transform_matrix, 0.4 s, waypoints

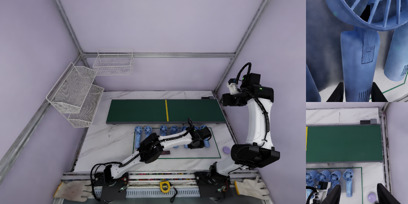R 346 -378 324, 52 -1 -86, -1 -100 1, 55. L 194 -247 34, 10 -37 -92, -4 -93 37, 35. Camera -118 64 894, 63 -1 -78, -1 -100 1
right matrix: 0.856 -0.007 0.517 0.346 -0.003 -1.000 -0.009 -0.378 0.517 0.006 -0.856 0.324; gripper: 0.055
left matrix: 0.994 -0.035 0.104 0.194 0.006 -0.929 -0.370 -0.247 0.110 0.368 -0.923 0.034; gripper: 0.035

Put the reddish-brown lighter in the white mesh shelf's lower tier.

right matrix: 0.857 -0.006 0.516 0.346 -0.004 -1.000 -0.007 -0.377 0.516 0.004 -0.857 0.324; gripper: 0.056
left matrix: 0.976 -0.180 0.124 0.176 -0.118 -0.911 -0.396 -0.204 0.184 0.371 -0.910 0.120; gripper: 0.057
